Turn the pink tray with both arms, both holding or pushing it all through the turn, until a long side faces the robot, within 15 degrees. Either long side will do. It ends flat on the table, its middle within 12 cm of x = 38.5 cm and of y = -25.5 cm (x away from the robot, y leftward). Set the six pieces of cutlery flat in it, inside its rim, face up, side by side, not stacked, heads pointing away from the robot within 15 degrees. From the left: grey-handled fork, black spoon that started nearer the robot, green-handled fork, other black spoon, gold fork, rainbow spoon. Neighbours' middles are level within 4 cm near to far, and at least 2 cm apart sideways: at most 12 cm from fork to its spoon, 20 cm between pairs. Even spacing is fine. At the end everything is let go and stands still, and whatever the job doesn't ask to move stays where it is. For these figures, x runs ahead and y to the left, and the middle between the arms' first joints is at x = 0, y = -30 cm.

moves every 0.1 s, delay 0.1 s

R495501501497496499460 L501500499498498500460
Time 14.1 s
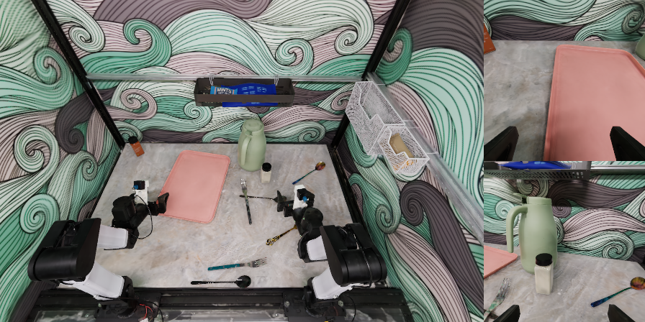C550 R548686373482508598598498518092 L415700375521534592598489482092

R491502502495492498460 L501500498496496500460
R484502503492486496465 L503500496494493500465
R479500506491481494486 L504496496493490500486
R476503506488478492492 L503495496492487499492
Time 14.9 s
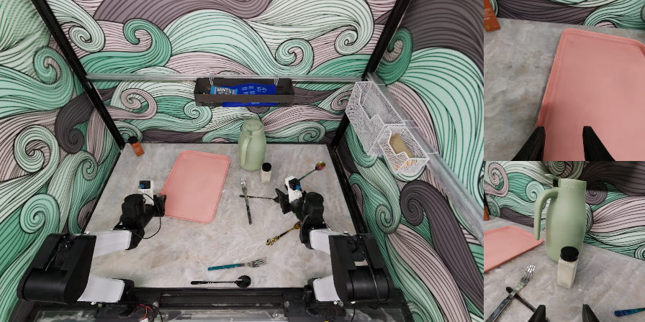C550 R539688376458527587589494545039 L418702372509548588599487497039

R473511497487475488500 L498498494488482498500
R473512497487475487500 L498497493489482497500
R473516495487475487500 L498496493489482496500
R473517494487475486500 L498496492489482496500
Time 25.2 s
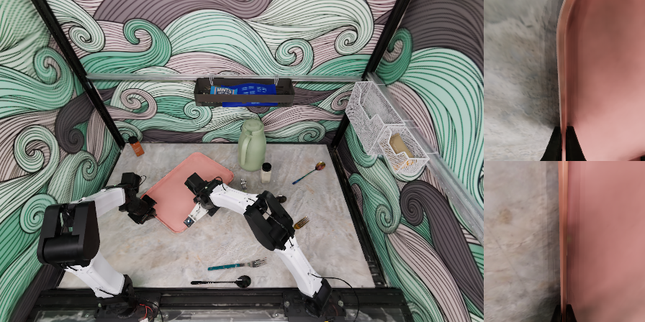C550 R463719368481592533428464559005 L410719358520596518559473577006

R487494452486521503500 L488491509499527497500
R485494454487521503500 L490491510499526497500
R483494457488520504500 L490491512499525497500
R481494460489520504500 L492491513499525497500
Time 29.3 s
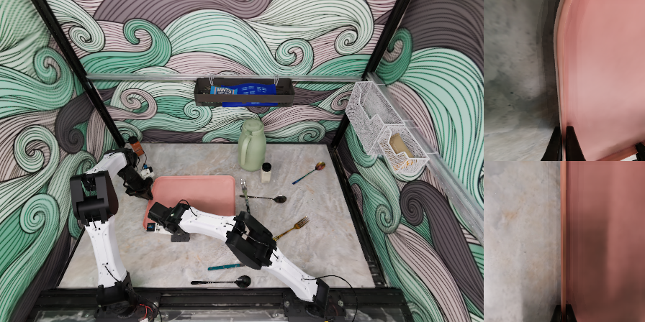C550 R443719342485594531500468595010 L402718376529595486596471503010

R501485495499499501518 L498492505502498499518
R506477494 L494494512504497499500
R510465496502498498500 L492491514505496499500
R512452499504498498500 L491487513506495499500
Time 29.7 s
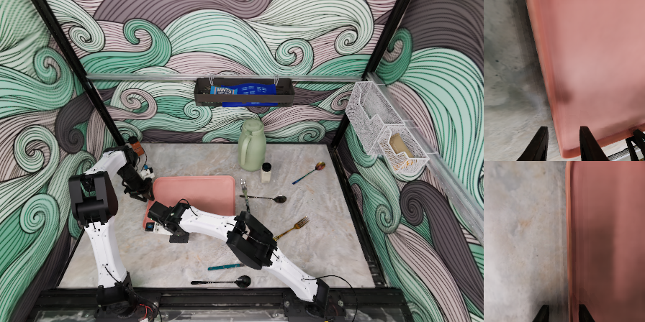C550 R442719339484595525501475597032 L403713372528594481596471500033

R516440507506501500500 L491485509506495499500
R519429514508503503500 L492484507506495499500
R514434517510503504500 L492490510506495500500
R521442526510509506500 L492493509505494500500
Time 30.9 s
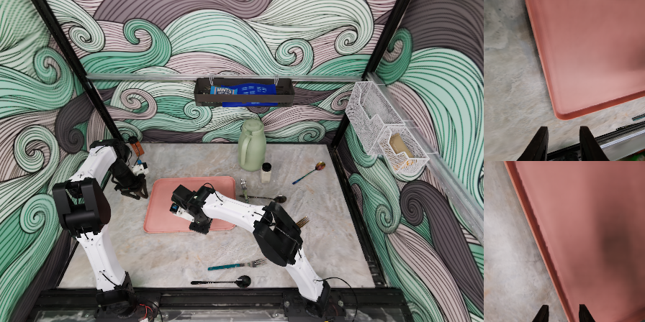C550 R467706343491598520531484594032 L404697364527595483596472499033

R526471541514518508500 L521503516512490501500
R529472542514520508500 L526508522514489502500
R527473538514517507500 L522512522513489501500
R530472541515519507500 L525511526514488501500
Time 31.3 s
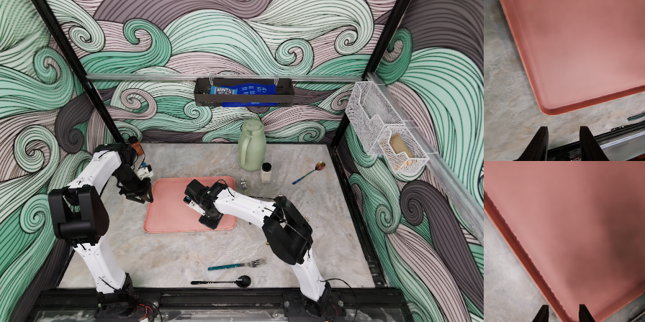C550 R476706349492597521549485586032 L412695359525596487597474498033

R532472542516520507500 L525511530516487501500
R527473538515517505500 L521512529514487501500
R531473541516518505500 L526510529515488500500
R533473543516520505500 L528510531516487500500
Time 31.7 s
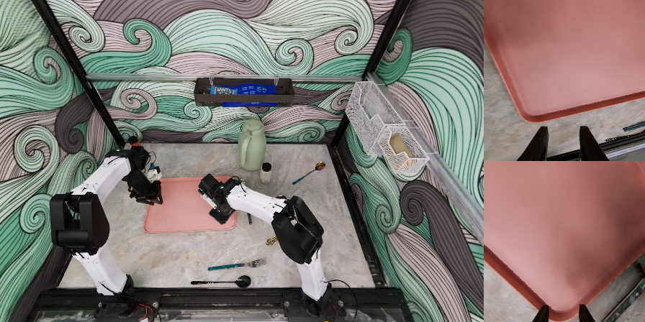C550 R484707354492597523564487575032 L421696359522597494598478499033

R531474538516517504500 L523510529515488500500
R535473541517519504500 L527508530516488500500
R537473543518520504500 L529507531517487500500
R532473539517517502500 L525507530515488499500
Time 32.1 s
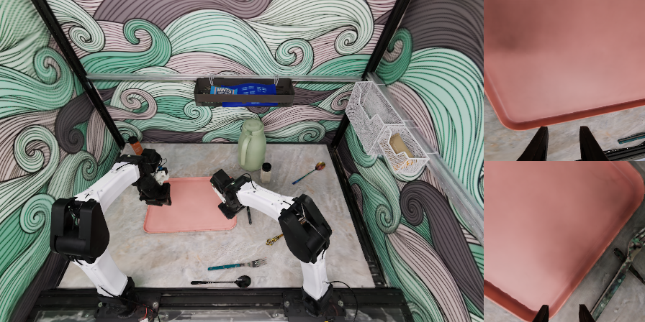C550 R493707359493596526577489563032 L429697358518598502598482500033

R536473543518519501500 L529507530515488498500
R539473543518521501500 L531506531516487498500
R535474538518517500500 L526507530515488498500
R540473541518520500500 L532505529516488498500
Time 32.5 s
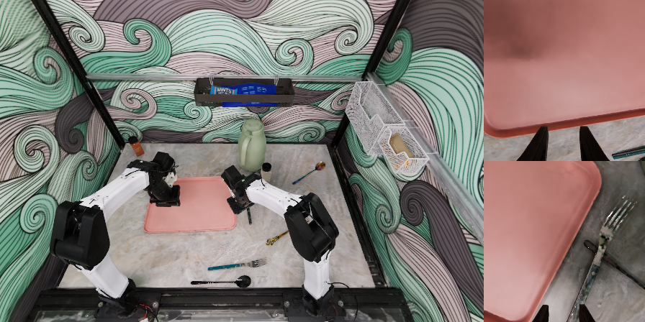C550 R502708365495596528588491547032 L438698358515599509599485501033

R542472542519521500500 L533504531517487497500
R536472539518518499500 L528504530515488497500
R541472540519520498500 L533503529516488496500
R543472541519521498500 L534503530517487497500
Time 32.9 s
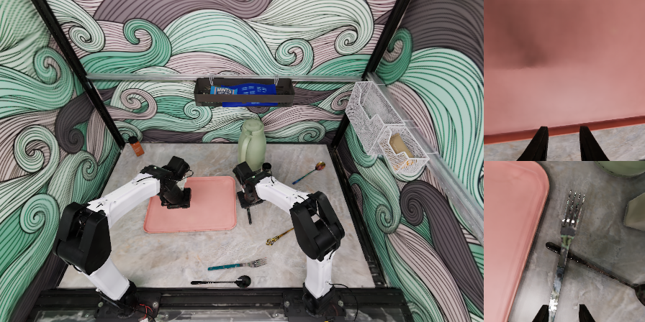C550 R511708371498595532595492530032 L446699359511598517599489501033

R539473537518518497500 L530504528515488496500
R544472539518520496500 L535504527515489496500
R546472540519522496500 L536506528516488496500
R540473536518518495500 L530507528514488496500
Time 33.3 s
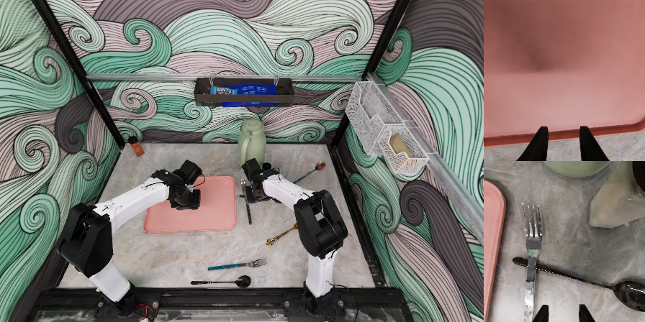C550 R519708376502594535599493512032 L454699359507596526600492503033

R546475538518521495500 L536509527514489496500
R549476538517522494500 L538511528514488497500
R543477534516519493500 L533510529513488496500
R548479536516521492500 L540506529514489495500
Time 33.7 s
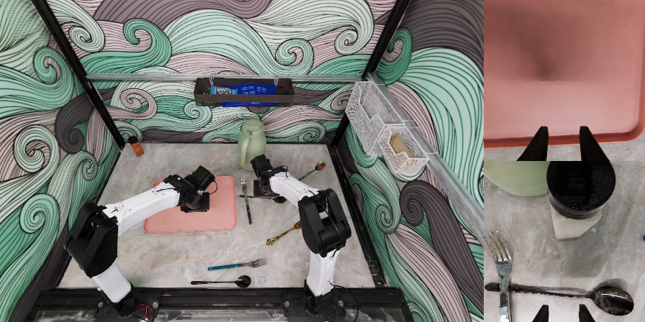C550 R529707382507592539600495494032 L462700358502594533600497504033

R549481538516522492500 L542503531516489494500
R543480536515519492500 L538503531515489494500
R548477539516521492500 L542506528515490494500
R550474542517523491500 L543507527515489495500
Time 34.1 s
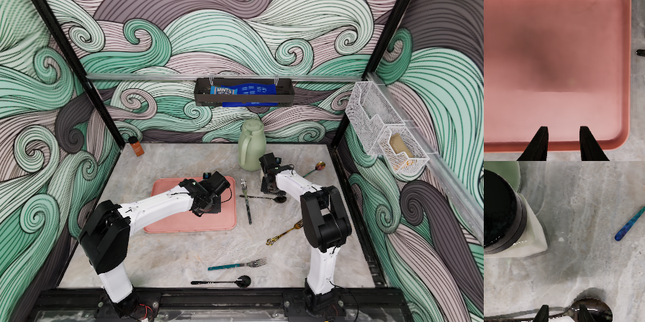C550 R538710387514591539597495476032 L471700359498591540600500505033

R544473539517520491500 L538506528514489494500
R549474538516522490500 L542506526514490494500
R552475537516523489500 L542507524515490494500
R546474534515520489500 L537507524513490494500
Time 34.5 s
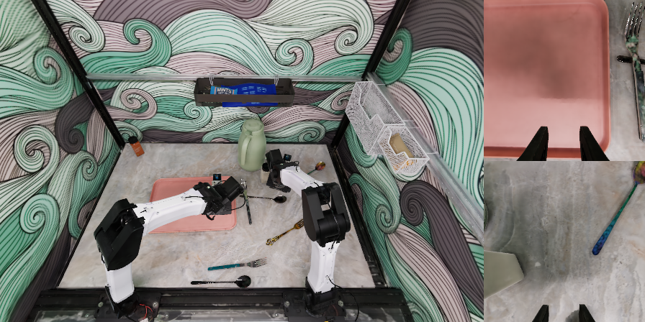C550 R546710393521589540591497459032 L480700360495588548600502506033

R552475533514522488500 L540510521513490495500
R555475534514523488500 L541510521513490495500
R549474531513520488500 L535510521512490495500
R552475528512521487500 L535512518512491495500
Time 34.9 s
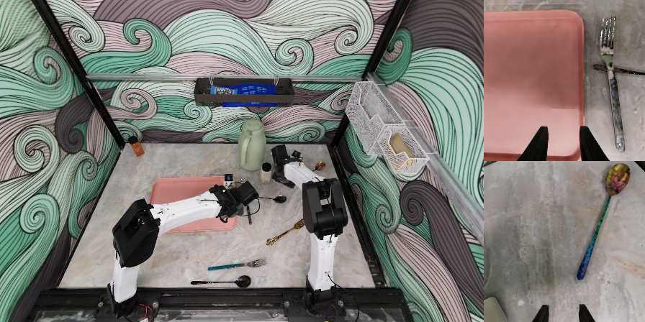C550 R556710400529587540582499442032 L490700362492583556600504508033

R549475523511520486500 L532513518511491495500
R548475524511520486500 L533512519511491495500
R543475519509516486500 L527513517509492495500
R541475516508514486500 L523514516508492495500
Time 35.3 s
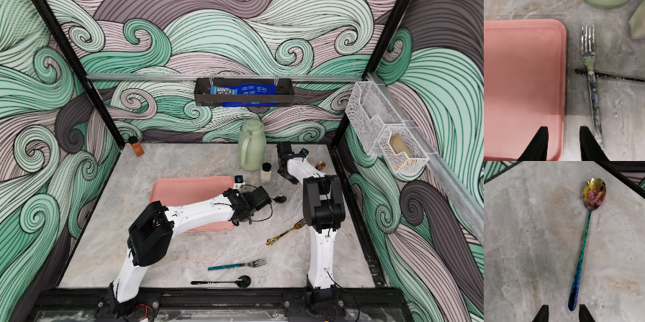C550 R564711406537585538571500430032 L498700362490578561599506509033

R538474515508513486500 L520514516508492494500
R538475515508513486500 L521515517508492494500
R537475514508512487500 L521516515507493494500
R536475513507511487500 L520516515507493494500
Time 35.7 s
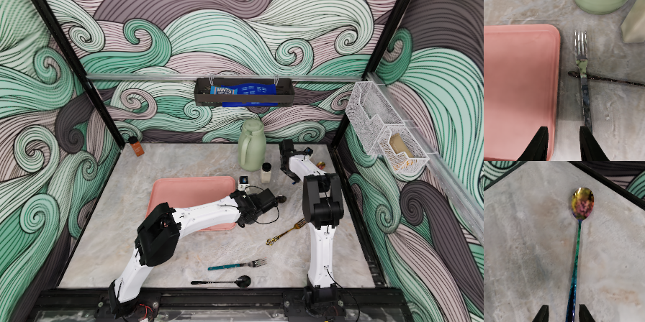C550 R568711408541584536565500424032 L502700363488576564599507511033

R534474512507510487500 L519516515506493494500
R533474513507510486500 L519516515506493493500
R533474512506509486500 L519517515506493493500
R532474511506508486500 L516518514506494493500
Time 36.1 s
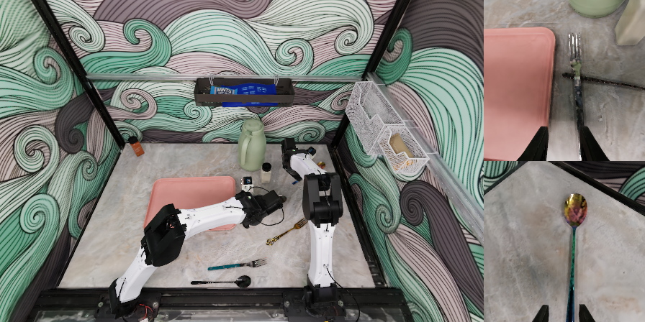C550 R571711410544583534560501420032 L505699363486574566599508511033

R530474508506507486500 L514518514505494493500
R528474507506506487500 L513517514505494493500
R526474507505505487500 L512517515504494493500
R525474507505504487500 L512518515504494492500
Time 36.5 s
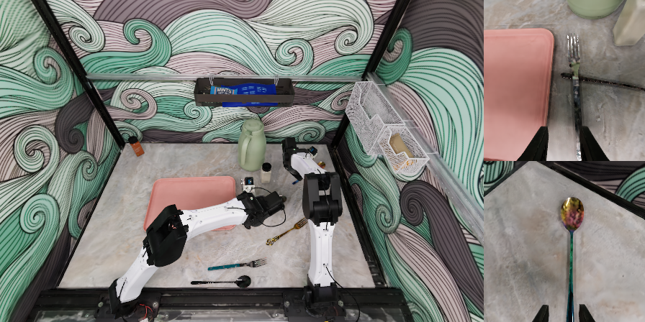C550 R572711411545583533558501418032 L505699363486573566599509512033

R525474508505504487500 L513518514504494492500
R523476507505504487500 L511516513504495493500
R519480505504503489500 L510510512504496493500
R513485503503502491500 L509501510504498493500
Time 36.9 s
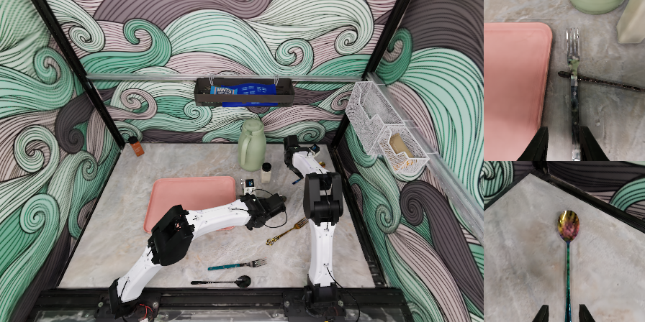C550 R576708412550580534556501417032 L507704364484573566599508515033

R509489502502501493500 L508495507503499494500
R506491502502501495500 L505495505502500496500
R503493501502501497500 L502497503
R501495501 L499498502
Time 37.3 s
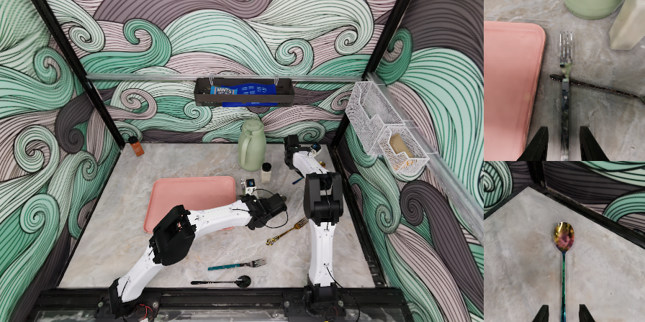C550 R579706412555576534555498416032 L509704365487572569599502516033

R499496501 L498499501
R498497500 L497499500
R498498500 L498499499
R498498500 L498499498
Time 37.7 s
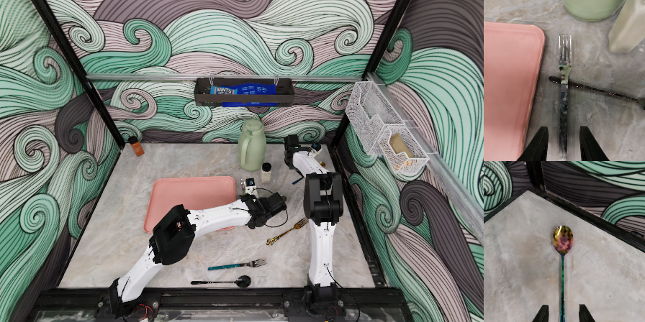C550 R579705413556575534554498416032 L509704366488571569599501517033

R498498500 L499499498
R498498500 L499499498
R499498500 L499499498
R499498500 L499499498
R499498500 L499500498
L499499499
L499500499
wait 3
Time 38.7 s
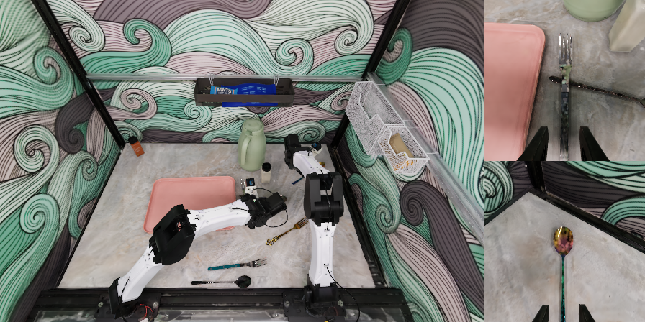C550 R579705413556575535554498416032 L509704366487572569599502516033

hold
R505511504 L499508507
R511520508 L497517515
R514527511 L497524520500501500500
R515534511498501500500 L499528521
R513540509496500500500 L502530518
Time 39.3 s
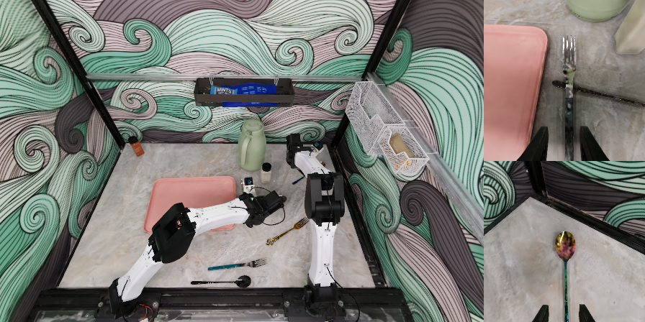C550 R581705415556574537553502415032 L507706369487571569599503517033

R509539507495499500500 L505532513
R506534505496499500500 L505534509
R505529504497499500500 L504533506
R504527504497499499500 L503529505
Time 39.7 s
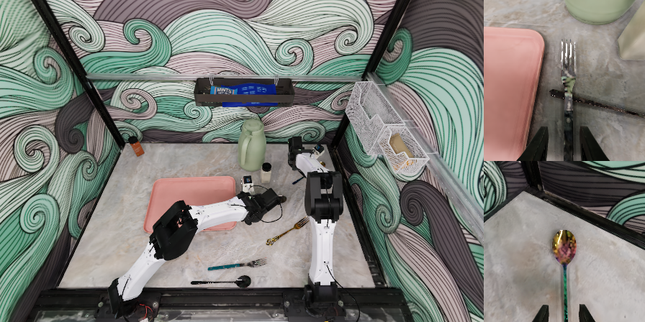C550 R584711417556575536553501415032 L507710373488571570599502516033

R503528502496499499500 L503528504
R503530500496499499500 L503528503
R503530499495499499500 L502529502
R503531498495499499500 L502530502
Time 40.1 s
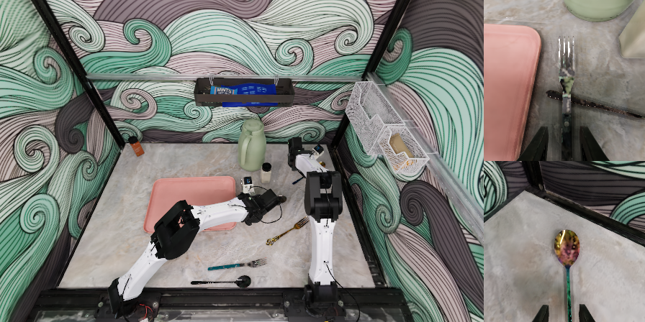C550 R584712418556574537553503415032 L507712374488571570599501515033

R503531497494499499500 L502527502
R503530496494499499500 L502524502
R503527495494499499500 L501522501
R503526495494499499500 L501521501
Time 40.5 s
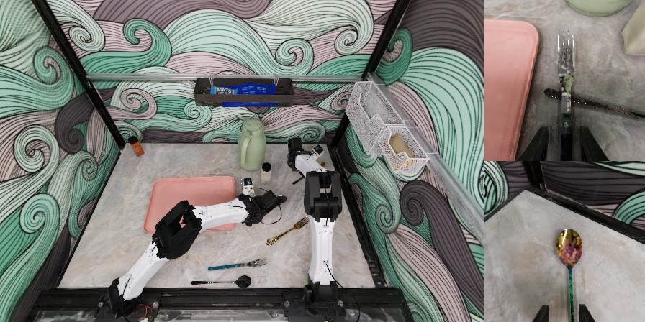C550 R584714419556574538553503415032 L507714374488571570599501515033

R503526494494499499500 L500519501
R503526494494499499500 L500513500
R503524494494499499500 L500504500
R503517494495500500500 L500504500
